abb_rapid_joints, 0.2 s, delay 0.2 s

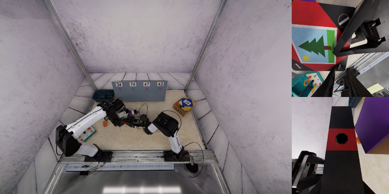R joints 50 116 42 71 -31 87, 243 117 143, 16 99 -3, 5 -4 -100, 30. L joints -34 83 74 -78 2 13, 207 157 172, 2 -6 -100, -74 -67 2, 25. Camera -142 -67 893, 66 0 -75, 0 -100 0
T_ROB_R: MoveAbsJ [50.1,115.8,42.1,71.3,-31.4,86.7], vmax, fine, tool0;
T_ROB_R: g_MoveTo 29.9;
T_ROB_L: MoveAbsJ [-34.4,83.1,74.1,-78.3,2.2,13.1], vmax, fine, tool0;
T_ROB_L: g_MoveTo 25.4;

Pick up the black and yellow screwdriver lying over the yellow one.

T_ROB_R: MoveAbsJ [50.2,115.7,42.1,70.8,-31.1,86.5], vmax, fine, tool0;
T_ROB_R: g_MoveTo 0.0;
T_ROB_L: MoveAbsJ [-31.0,85.5,85.9,-87.4,3.6,6.9], vmax, fine, tool0;
T_ROB_L: g_MoveTo 50.3;
